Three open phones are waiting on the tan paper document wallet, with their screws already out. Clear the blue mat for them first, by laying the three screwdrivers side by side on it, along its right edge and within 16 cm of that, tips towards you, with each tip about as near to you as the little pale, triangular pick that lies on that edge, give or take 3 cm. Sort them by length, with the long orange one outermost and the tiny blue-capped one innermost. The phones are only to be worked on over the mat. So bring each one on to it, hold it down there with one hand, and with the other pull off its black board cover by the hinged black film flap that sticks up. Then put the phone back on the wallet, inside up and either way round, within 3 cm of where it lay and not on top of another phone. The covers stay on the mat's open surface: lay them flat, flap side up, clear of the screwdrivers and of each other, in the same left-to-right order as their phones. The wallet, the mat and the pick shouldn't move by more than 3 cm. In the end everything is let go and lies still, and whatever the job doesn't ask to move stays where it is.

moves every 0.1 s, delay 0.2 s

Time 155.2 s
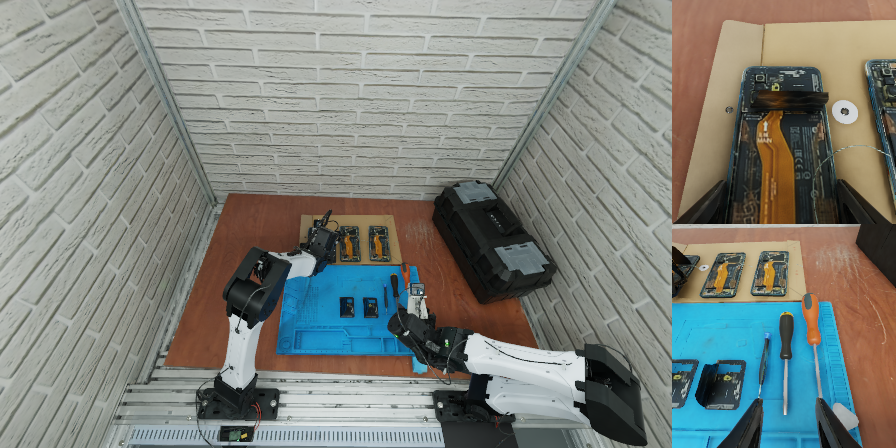C550 R551697338501558582600498500040 L483718400494570572600503505077

L504466508507500497490
L504467509507500497490
L505469511508500496490
L505476511507499497490
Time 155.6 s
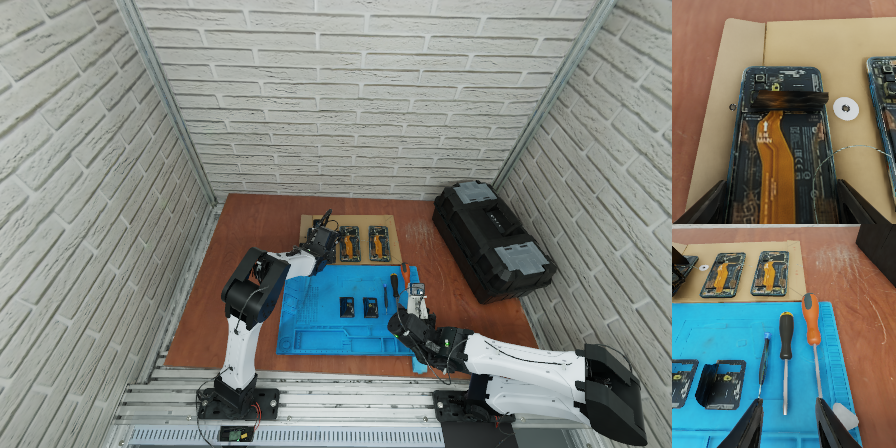C550 R551697338501558582600498500040 L482717400494570571600504505077

L504486507505499498490
L502496504503499499490
hold
hold
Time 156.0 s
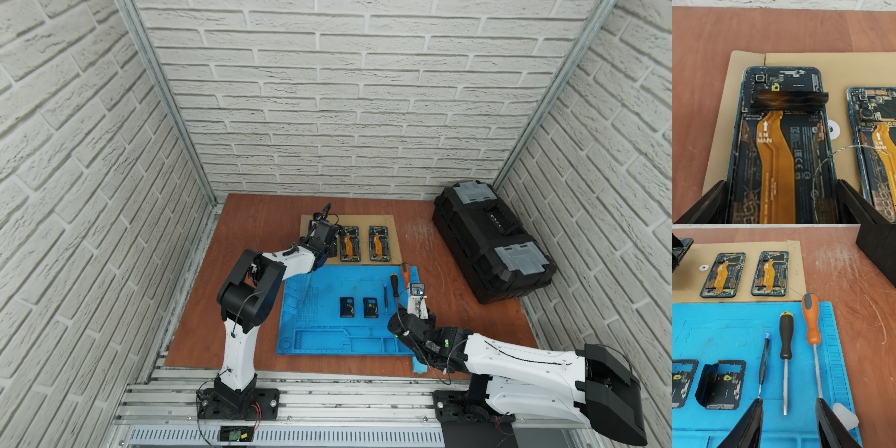C550 R551697338501558582600498500040 L484709402496567575600501505077

L500502500
L499503499
L499504499
L498505498
